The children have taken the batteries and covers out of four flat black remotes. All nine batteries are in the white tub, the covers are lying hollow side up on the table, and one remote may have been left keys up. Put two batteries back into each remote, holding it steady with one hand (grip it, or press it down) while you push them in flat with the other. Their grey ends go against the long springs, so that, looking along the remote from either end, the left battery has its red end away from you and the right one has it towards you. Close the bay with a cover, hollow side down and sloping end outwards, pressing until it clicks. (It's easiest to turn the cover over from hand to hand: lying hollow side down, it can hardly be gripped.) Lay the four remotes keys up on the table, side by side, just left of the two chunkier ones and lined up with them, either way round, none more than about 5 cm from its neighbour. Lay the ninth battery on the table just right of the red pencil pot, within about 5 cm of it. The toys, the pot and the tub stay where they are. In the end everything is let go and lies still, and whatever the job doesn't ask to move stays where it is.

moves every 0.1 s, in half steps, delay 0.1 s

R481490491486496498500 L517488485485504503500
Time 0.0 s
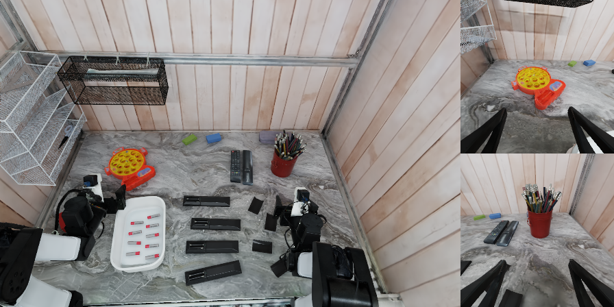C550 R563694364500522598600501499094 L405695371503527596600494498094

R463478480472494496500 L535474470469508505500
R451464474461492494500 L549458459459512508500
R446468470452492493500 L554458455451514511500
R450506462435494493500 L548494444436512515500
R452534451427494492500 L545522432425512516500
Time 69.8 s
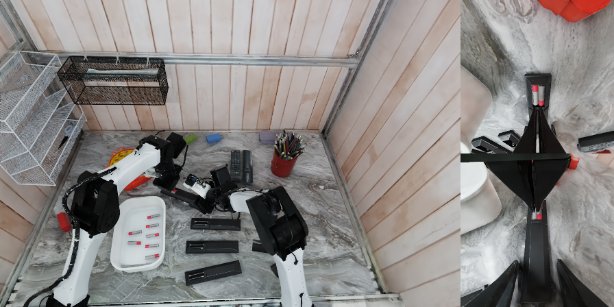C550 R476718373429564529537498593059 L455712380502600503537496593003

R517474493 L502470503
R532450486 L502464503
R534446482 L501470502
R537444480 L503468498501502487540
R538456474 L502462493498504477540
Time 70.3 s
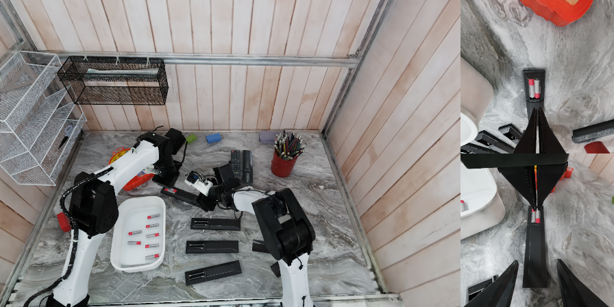C550 R478710373429563532537496593059 L456707381504600506537493593012

R533480468490498497500 L507462492497508462540
R529488466488498497500 L508466491496510454540
R522496469489498498500 L513478491495514449531
R519500471490498497500 L524482495497516445512
R539498459493494488500 L530484497498516444500
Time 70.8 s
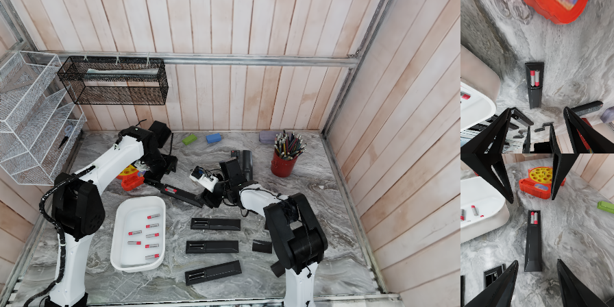C550 R482703372429562532538496593059 L453699380526597505535486593081

R560494446498490477500 L533480498501516444500
R564494445499488476500 L532482499503514453500
R572506439503486468500 L530478500503514453500
R577524433503484460500 L530476500504514452500
R571538435499486461500 L526480498502512456500
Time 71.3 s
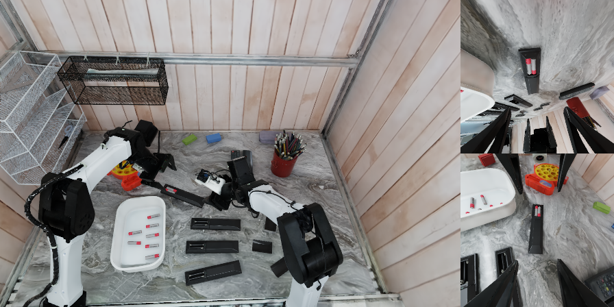C550 R490699366433567531531488594059 L455696380547588502535479591081

R577538433499484458500 L523476498504512455500
R583536434501482457500 L524472499504512452500
R577534436500484460500 L524474499505512456500
R580532433499482458500 L524472499506512454500
R582532430497480455500 L523470498506512451500
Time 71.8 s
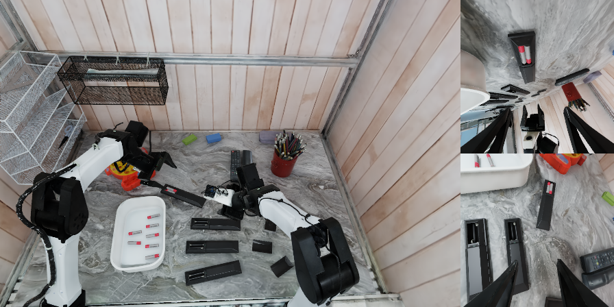C550 R503701356446579529517476596059 L456692379566575501532472591081

R577534433495484459500 L522472496506510454500
R581534428494482458500 L520468497506510451500
R586536424494480455500 L522464499508510450500
R579534429492480459500 L522464499508510454500
R583532427491478457500 L520462497509510451500
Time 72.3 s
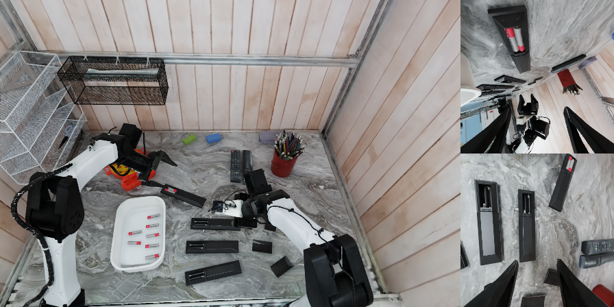C550 R515702347460588527500470595059 L458689379580560499526465590081

R586534422490478456500 L519460496509510448500
R579534425488480459500 L516462495509510451500
R583534421486478458500 L515460497508510450500
R588532420485476456500 L516456498510510446500
R582532422485478459500 L515462497509510451500
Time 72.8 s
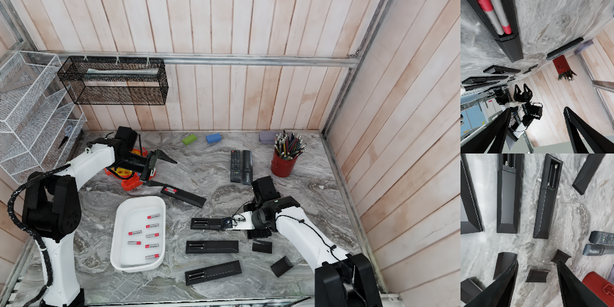C550 R527703339475593525482470594059 L459685379591541499520458589081

R584530418482476459500 L510468497507508462500
R587530416481474457500 L507470500507506472500
R581530421480478460500 L506478498505506479500
R583530417479476458500 L504484495503504483500
R580528416478476459500 L501486494501504484500
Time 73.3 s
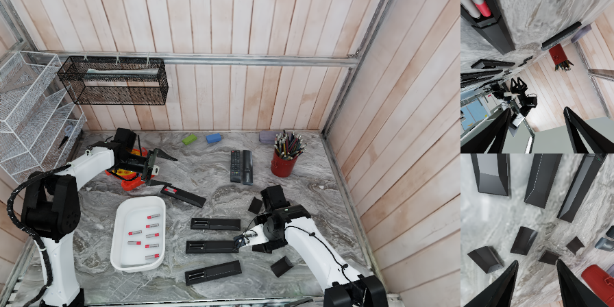C550 R539705331490597522465476590059 L460683379595532498517455587081

R578526417476476461500 L501486494501504484500
R561522431477482469500 L502488496502504486500
R554522435477484472500 L502490496502504489500
R551522438477486475500 L502494496500502493500
R551522438477488475500
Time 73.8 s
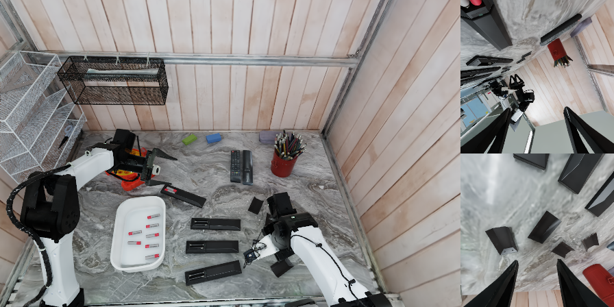C550 R547705325500598520454482587059 L460681378596526497515453587081

R545520440478490477500
R540520443477490479500
R537520443477492479500
R537520446479492481500
R536520444479494481500
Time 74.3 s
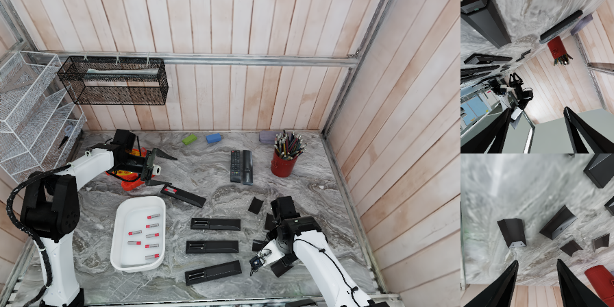C550 R551706322507598519448487584059 L461681378597525497515453587081

R537518446477494482500
R530518450478496484500
R524518452478496487500
R521518455479498488500
R520516456480498490500
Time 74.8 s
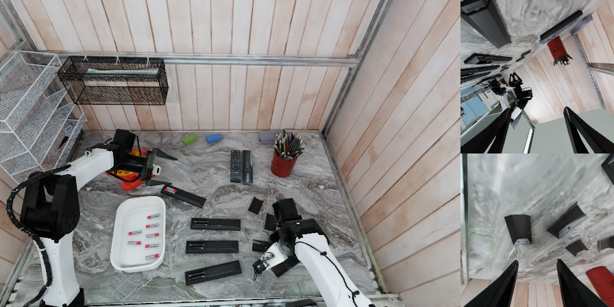C550 R554706321510598518445490583059 L461681378597525497515453587081

R520516456480500490500
R520516456480500490500
R516514461481500491500
R511508472487500492500
R507506482492500496500
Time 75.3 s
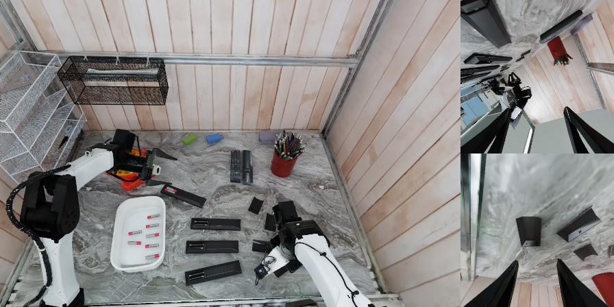C550 R555708317513598512445497583059 L461681378597525497515453587081

R503504490
R499502496
R500500500
hold
hold
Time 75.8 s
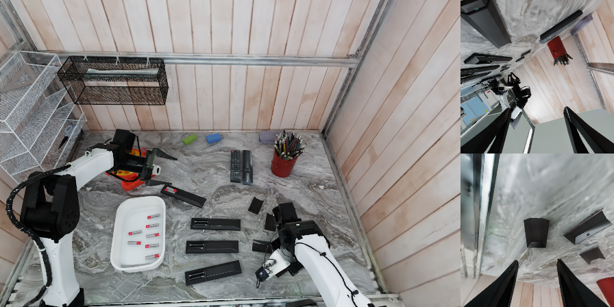C550 R556708315515598509445500583059 L461681378597525497515453587081

R498516501
R499530498
R499538498
R498526507
R496518515507502502500
R496516518508502501500
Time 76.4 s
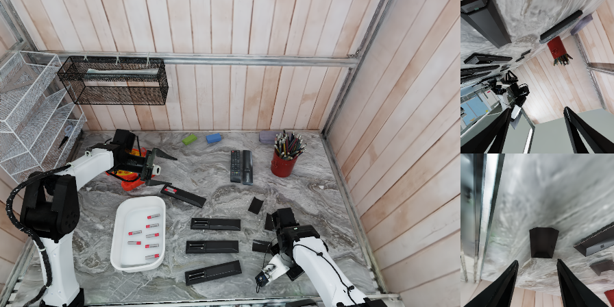C550 R557714312515599506445503583059 L461681378597525497515453587081

R496518515507500502500
R497518512507500502500
R498514514507502502500
R498514514506502501500
R497516512
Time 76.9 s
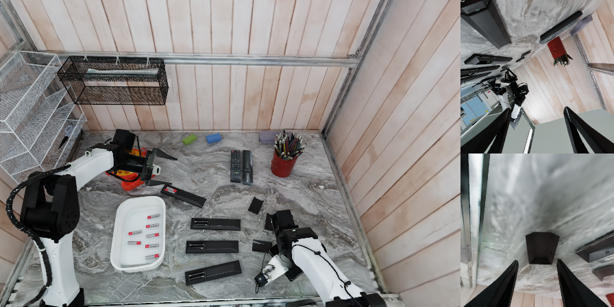C550 R556717313515599507445502584059 L461681378597525497515453587081

R497512512506500501500
R497506512507500502500
R497500512507500502500
R497500512506500501500
R497500510
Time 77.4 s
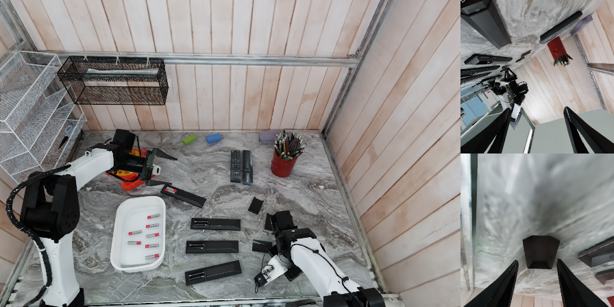C550 R556719313515599507445502584059 L461681378597525497515453587081

R497500510
R498500507
R498500504
hold
hold
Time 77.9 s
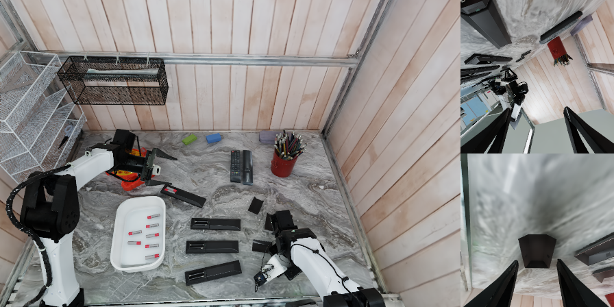C550 R556719314515599509445500584059 L461681378597525497515453587081

hold
R500500500500502500475
R500500500500502500475
R500500500500502500486
R500500500500500500494
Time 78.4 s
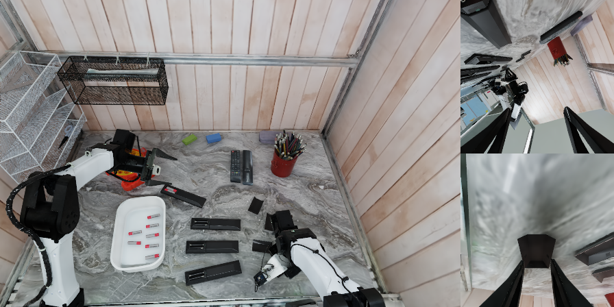C550 R556719314515598509445500584040 L461681378597525497515453587081

R500500500500500500494
R500500500500500500494
R500478500500500500504
R502456499
R500442500
R500436503
R479444513499502513500
R458448524499502523500
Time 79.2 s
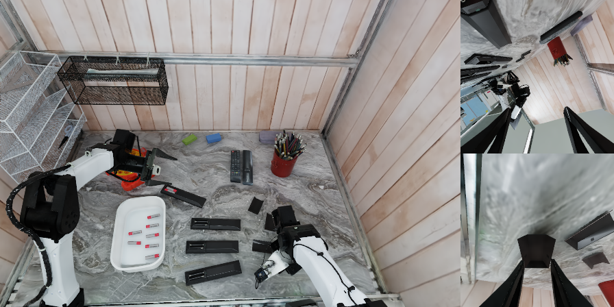C550 R556712316514598511446498584040 L461681378597525497515453587081

R455458526499500526500
R439470532501500534500
R427480536501500542500
R432482535501500539500
R424478549505500544500
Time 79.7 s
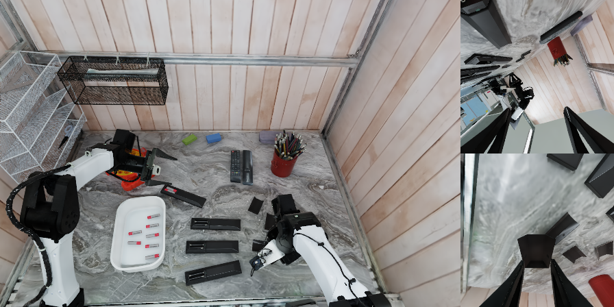C550 R549707321500599511448491585040 L461681378597525497515453587081

R417474559508500548500
R423474554508500544500
R418472558510500547500
R413470561510500550500
R422470555509500546500
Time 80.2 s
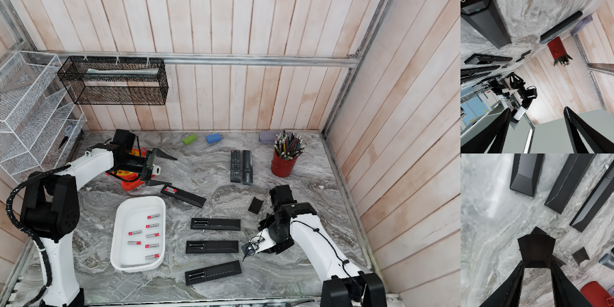C550 R537705329476596512453478586040 L461681378597525497515453587081

R416468562510500550500
R410464564509500553500
R419464559510498547500
R415460563510498550500
R409456565510498554500
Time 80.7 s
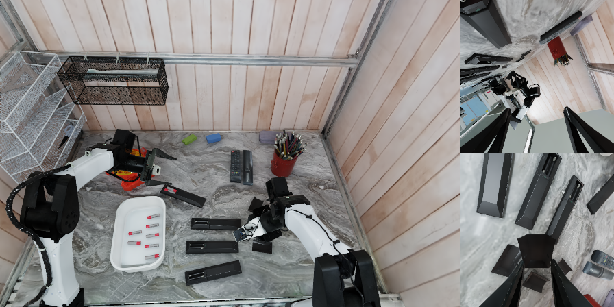C550 R526704337457589513461468586040 L461681378597525497515453587081

R418458558508498548500
R413456561511498552500
R410452564510498554500
R419454559510498550500
R415450563509496553500
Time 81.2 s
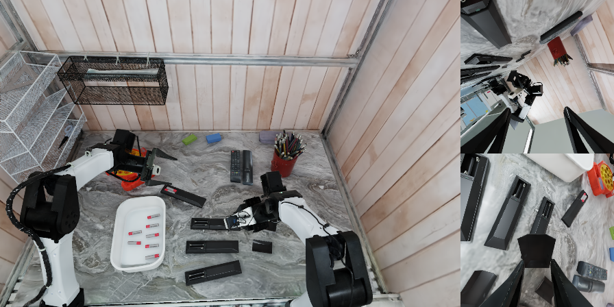C550 R513703347436576515472459587040 L461681378597525497515453587081

R413444567510496557500
R419446559511496552500
R418444560509494553500
R413438564512494556500
R423440557511494552500
